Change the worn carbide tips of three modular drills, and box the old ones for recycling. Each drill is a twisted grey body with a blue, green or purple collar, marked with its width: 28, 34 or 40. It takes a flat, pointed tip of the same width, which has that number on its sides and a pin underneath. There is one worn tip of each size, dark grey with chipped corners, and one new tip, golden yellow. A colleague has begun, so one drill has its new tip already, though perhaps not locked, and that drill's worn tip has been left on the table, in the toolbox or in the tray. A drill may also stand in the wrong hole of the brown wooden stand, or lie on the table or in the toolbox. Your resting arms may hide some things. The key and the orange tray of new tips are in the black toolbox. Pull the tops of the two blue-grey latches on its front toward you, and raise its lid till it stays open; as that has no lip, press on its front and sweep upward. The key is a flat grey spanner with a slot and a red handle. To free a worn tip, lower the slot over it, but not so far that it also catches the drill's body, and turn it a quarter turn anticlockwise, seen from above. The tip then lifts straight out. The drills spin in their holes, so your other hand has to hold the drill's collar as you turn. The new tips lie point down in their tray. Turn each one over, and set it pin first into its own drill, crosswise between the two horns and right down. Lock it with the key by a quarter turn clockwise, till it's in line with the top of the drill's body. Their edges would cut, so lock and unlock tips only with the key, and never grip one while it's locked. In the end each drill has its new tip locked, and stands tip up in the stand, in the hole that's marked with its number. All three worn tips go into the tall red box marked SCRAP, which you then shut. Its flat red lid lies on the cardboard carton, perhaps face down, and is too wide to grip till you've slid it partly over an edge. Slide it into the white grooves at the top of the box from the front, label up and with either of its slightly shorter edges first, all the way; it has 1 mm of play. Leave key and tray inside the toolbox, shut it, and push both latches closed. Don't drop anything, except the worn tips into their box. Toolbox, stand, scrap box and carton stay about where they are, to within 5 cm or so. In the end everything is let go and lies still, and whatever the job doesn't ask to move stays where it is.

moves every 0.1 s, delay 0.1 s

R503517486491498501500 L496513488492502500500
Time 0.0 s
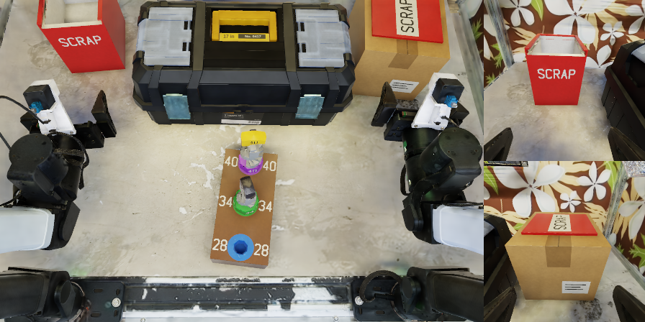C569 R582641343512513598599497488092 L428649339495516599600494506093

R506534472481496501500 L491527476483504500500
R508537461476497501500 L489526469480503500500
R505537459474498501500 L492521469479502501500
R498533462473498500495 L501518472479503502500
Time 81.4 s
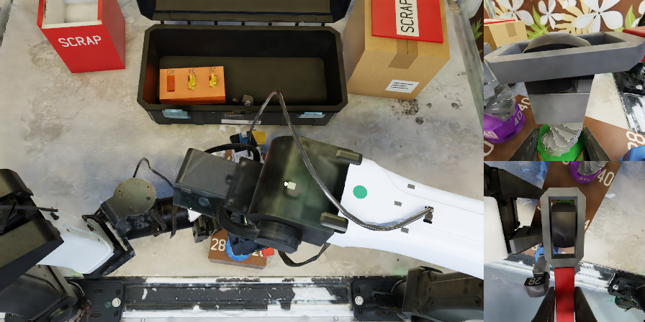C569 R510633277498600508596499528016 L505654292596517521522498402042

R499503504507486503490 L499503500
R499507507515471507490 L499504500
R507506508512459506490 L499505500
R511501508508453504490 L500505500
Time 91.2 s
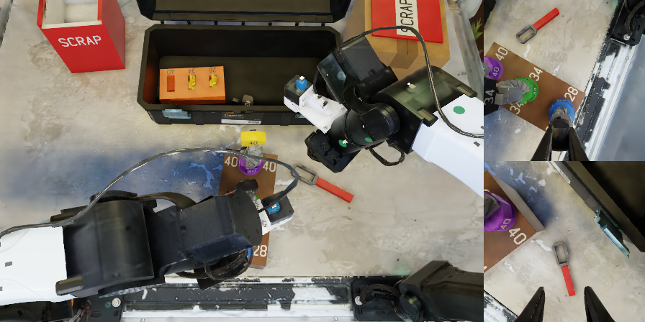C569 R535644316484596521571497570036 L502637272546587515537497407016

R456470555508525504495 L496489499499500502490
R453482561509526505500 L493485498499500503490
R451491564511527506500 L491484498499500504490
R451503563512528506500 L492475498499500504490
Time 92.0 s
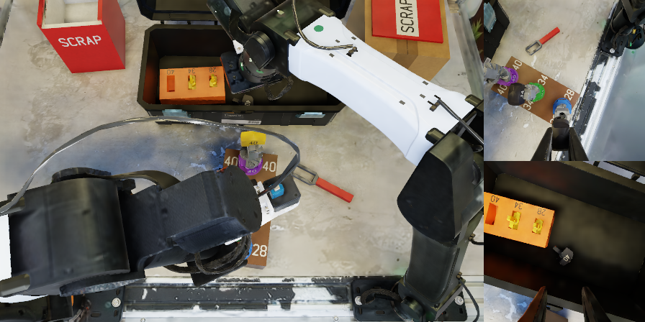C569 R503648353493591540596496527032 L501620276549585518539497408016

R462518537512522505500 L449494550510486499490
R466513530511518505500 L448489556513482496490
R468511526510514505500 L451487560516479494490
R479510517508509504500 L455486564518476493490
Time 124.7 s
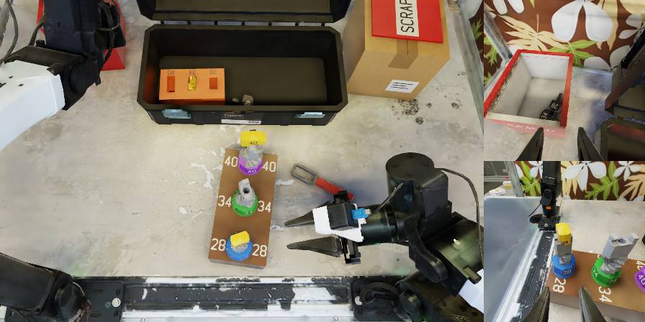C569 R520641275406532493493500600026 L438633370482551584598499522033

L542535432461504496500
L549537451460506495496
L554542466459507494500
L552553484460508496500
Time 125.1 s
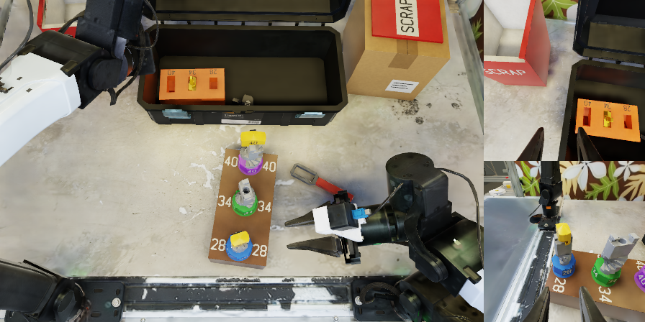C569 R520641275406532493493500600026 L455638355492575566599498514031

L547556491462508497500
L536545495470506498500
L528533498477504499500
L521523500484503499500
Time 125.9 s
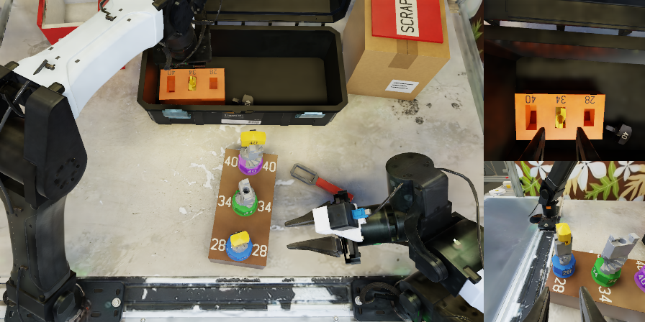C569 R520641275406532493493500600026 L477655364503594534600494506030

L498517488494501502500
L498512490495500502500
L498511491496500502500
L498511491495500502500
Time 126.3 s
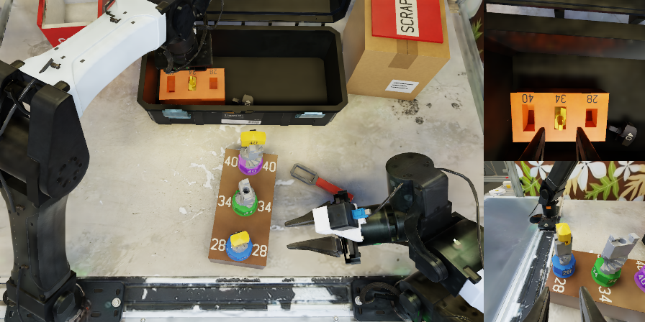C569 R520641275406532493493500600026 L477658363503594533600494506030

L498511491495500502500
L498510492496500502500
L498509492496501502500
L498508493496501502500
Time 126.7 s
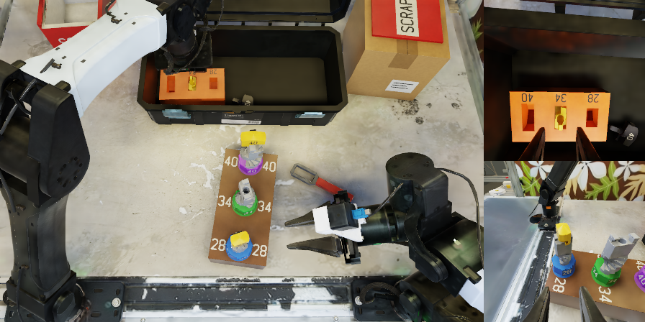C569 R520641275406532493493500600026 L477659362503595531600495506030

L499505496
L499501498
hold
L501497501
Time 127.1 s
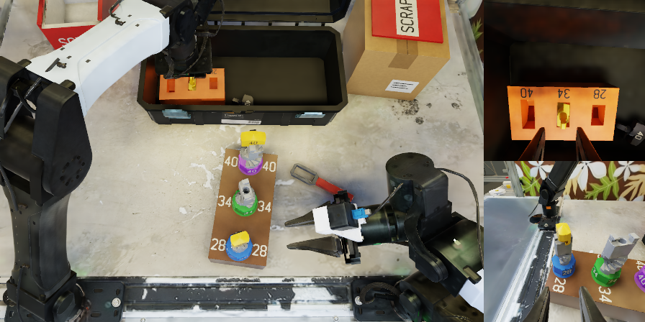C569 R520641275406532493493500600026 L476661360501596528600497506030

L501497502
L501497502
L501497502
L501497502
L501497502
L501497502
L501497502
L503506504502501499500
L505516506504501498500
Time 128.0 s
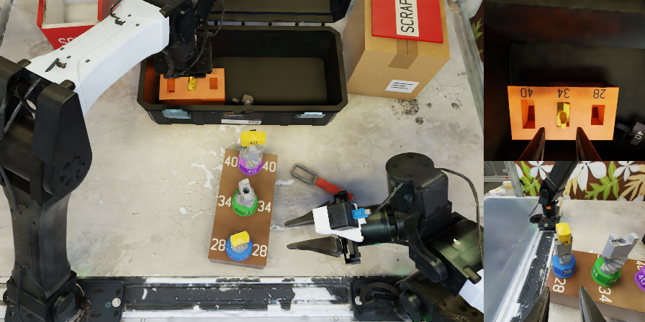C569 R520641275406532493493500600026 L477661360502596528600497506030

L503521503502501499500
L499523497499501501500
L499515498
L499512499
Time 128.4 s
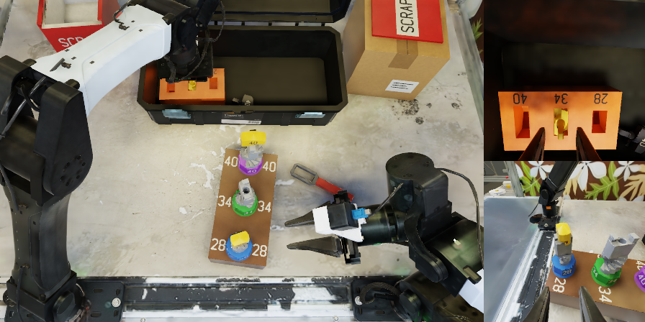C569 R520641275406532493493500600026 L477664361503596529600496505030

L499511498
L499511498
L498511497498500501470
L498511497498500501470
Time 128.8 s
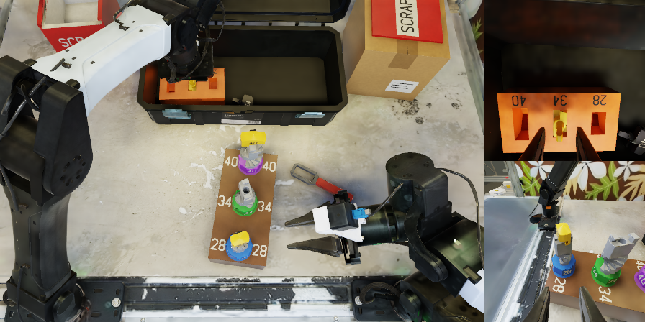C569 R520641275406532493493500600026 L477665361503595530600496504021

L498510497499500501489
L498509497
L498509497
L498509497
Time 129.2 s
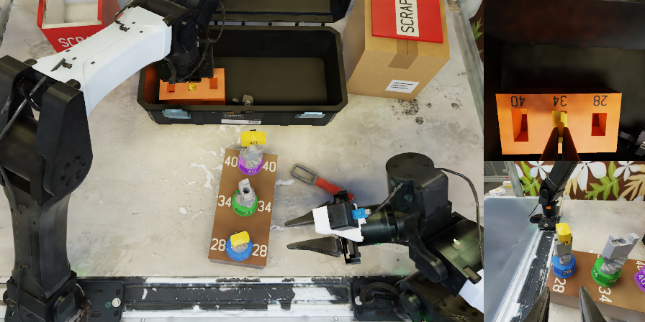C569 R520641275406532493493500600026 L477665361503595530600496504005

L498509497
L498509497
L498509497
L498509497
L498509497
L498509497
L497504495497499501496
L496498493496499502496
L496493493496499502496
L496487493497499502496
R499491507514498503500 L496482492496499502496
R498482513528496505500 L495478491496499502496
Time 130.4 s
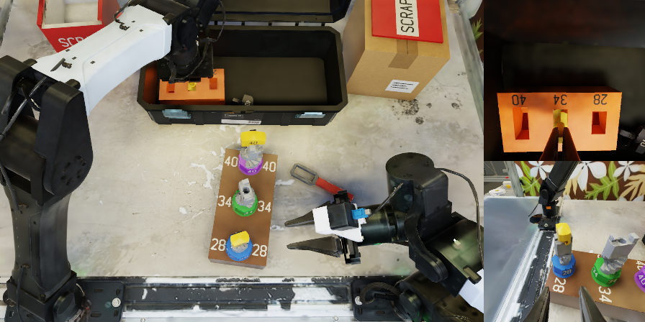C569 R520640275406532494493499600026 L477664361502596529600496504005

R498469521541496508500 L498466495498500500496
R497457528549496511500 L501458498500500498496
R497451531553497512500 L506455485500505491496
R497449529555497513500 L510456471501509485496
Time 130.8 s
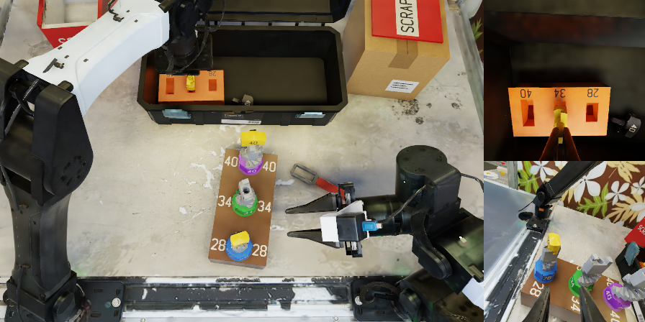C569 R520633280404527501491465593026 L478657360503596527600496504005

R498448526555496513505 L513446449499515476496
R499447526555496513505 L519428442501519468496
R499445525555496512500 L529411448504522461496
R499444523556496512500 L535406453505524457496
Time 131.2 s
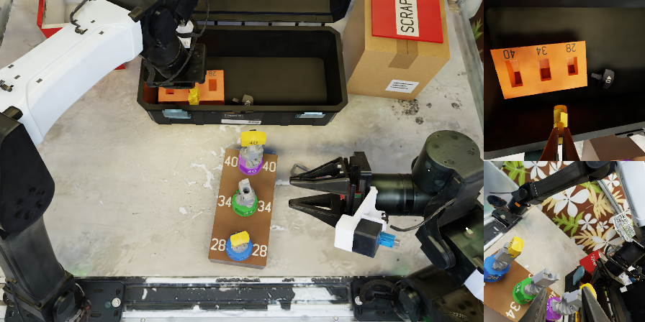C569 R519620288401512508496423564031 L480646345524595521597477491005

R500445521556496512500 L537410452501526456495
R500446520557497512500 L536415453499526456496
R501447519556497512500 L534416454499526457496
R502447517555498512500 L533410455501526456496
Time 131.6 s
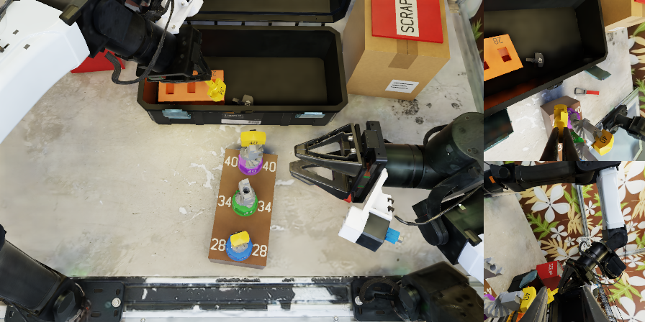C569 R519608295400497507504402520031 L490623333563576513576442472005

R503450517552498511505 L530406456504524457496
R503454517550499511505 L526402456507523458496
R502461515542500509500 L520410459508519463496
R502468514535500508500 L514421460507516469496
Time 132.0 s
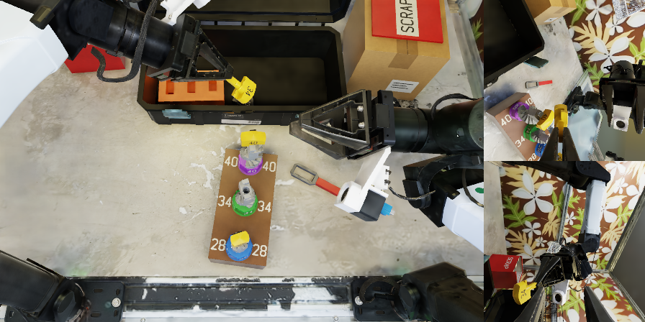C569 R518598303401486500513403478035 L499605323587549496544419461005

R502476514527501506500 L507439461505512476496
R501483518520502504500 L503453460504510482496
R493487512511502503500 L500465469503507488496
R484488506504501502500 L499470480504505491496
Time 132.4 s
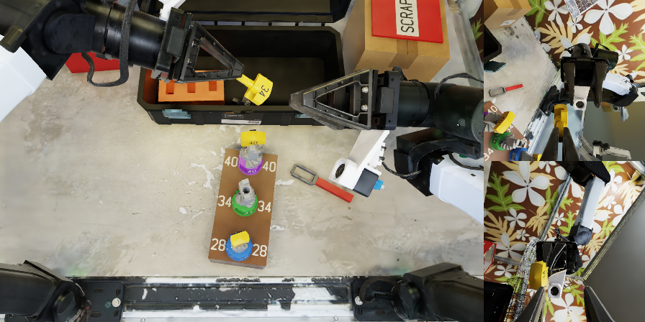C569 R518592307402482494518413454035 L501593314594532489524413456005

R487491504 L499475488504504492496
R492493507499503502500 L498479490504503493496
R499494510499505502500 L498479490504503494496
R500494510499505502500 L498480490504503494496
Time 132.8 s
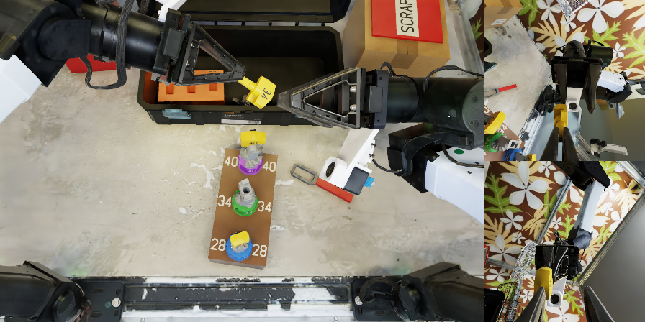C569 R514591306402483490520415452035 L502591313595529488521413456005

R500493510499505502500 L498481491504502495496
R500493509499505502500 L498484493503501496496
R500493507499504502500 L499491496502501498496
R501495504499503502500 L500497500
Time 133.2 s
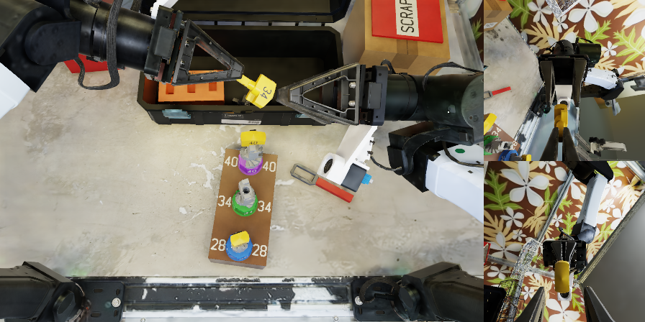C569 R514591308402482493519414452035 L501586310596525487516414452005

R501498503 L500501502
L500502503
L500502503
L500503503
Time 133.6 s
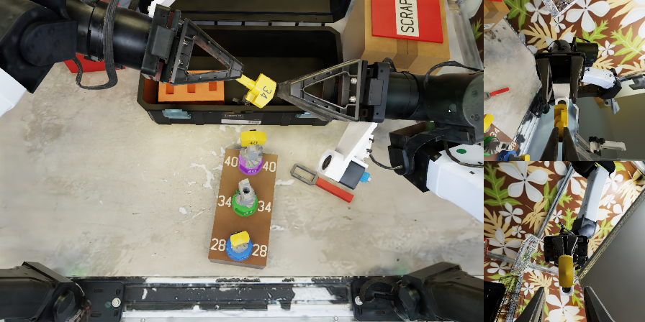C569 R514590309402481495519415452035 L501585310596525486515414452005

L501504502
L501505502
L501504502
L500503502
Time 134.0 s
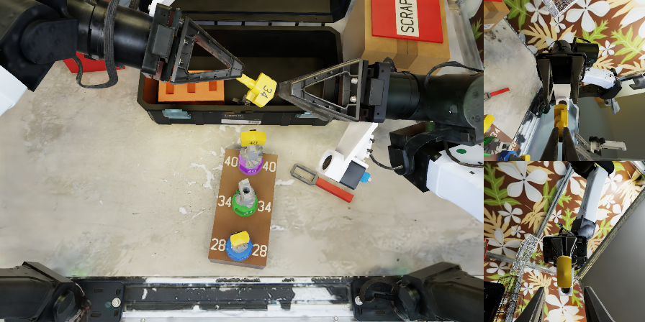C569 R514589308402480495520415452035 L501586310596525486516414452005

hold
R499502500
R499502500
R499502500
R499505501500501500500
R499508501500502500500
R490507501
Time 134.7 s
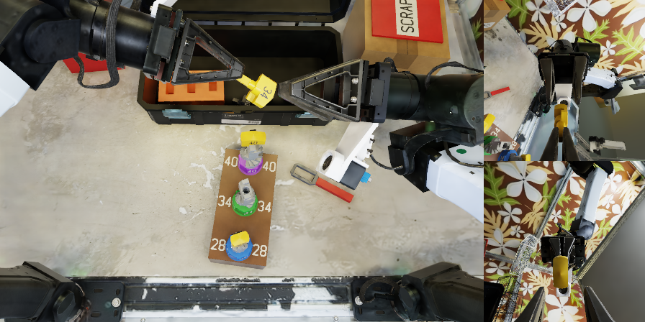C569 R514589308402480495520415451035 L501586310596525486516413452005

R481507502498503500500
R480502499499501500500
R484497497500501501500
R493493499
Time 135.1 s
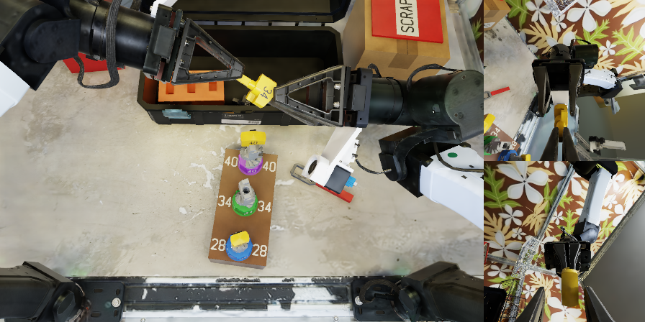C569 R509591308402480496519414453035 L501586310596525486516413452005

R496492499503501501500
R499493500503501501500
R499493499503500501500
R499493498503500501472
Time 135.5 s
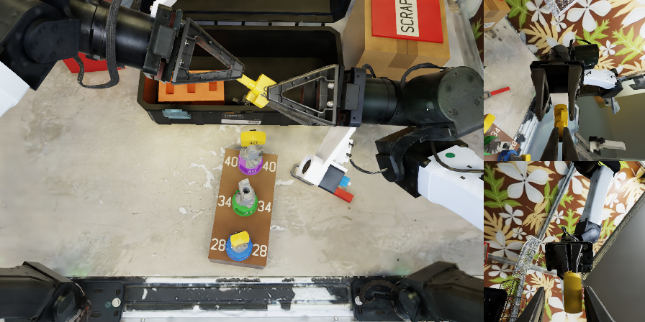C569 R508591308402480496519414453035 L501586310596525486516413452005

R499493498503500501472
R499496498502500500486 L500498499
R499498499501500500492 L500498498
R499498499501500500492 L500498498
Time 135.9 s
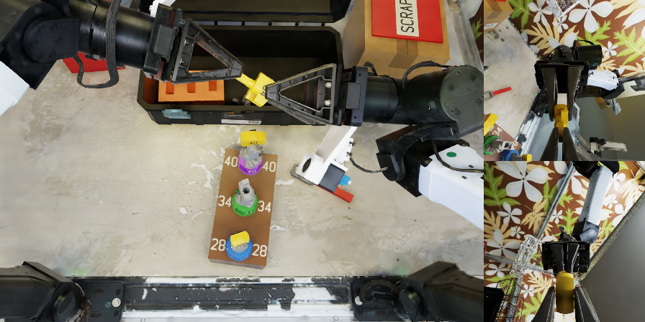C569 R508590308402480496519415452016 L501586311596526487517414452005

R499498499500500500492 L500499498
R500499499 L500499498
R500499499 L501499498
hold
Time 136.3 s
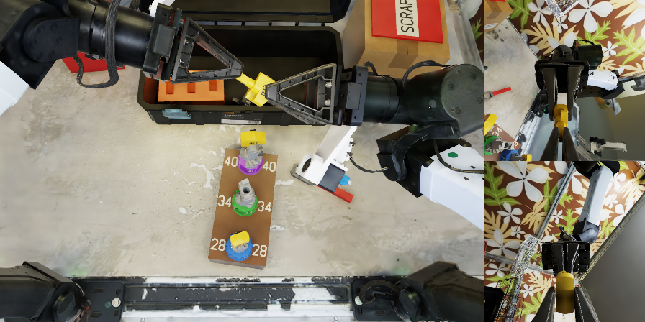C569 R508590308402480496519415451016 L501586311596526487517414452005

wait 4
L500499499500500499522
L500499499500500499522
L500500499500500500516
R502499501 L498501499
